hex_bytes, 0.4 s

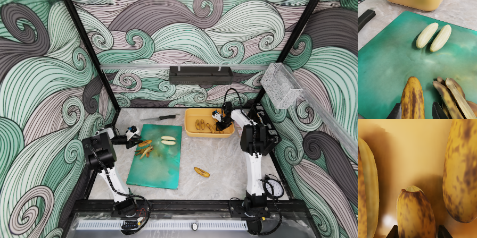R 304 873 651, -17 97 18, 84 5 54, 39. L -250 811 514, 79 50 34, 40 0 -92, 30. Camera 892, 0 76 65, 100 0 0

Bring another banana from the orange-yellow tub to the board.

80380080C7F6805806A7D800800800800800800AA2
